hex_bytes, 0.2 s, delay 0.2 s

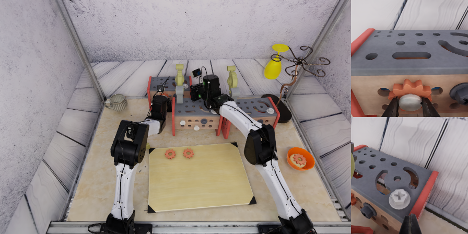R 74 668 770, -46 36 81, 87 1 49, 0. L -82 723 749, 3 24 97, 100 -1 -3, 26. Camera 848, -2 76 65, 100 2 0

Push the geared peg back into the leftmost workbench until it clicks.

7FF7FB805800800800FFF7FE8028057F97FD808E5F
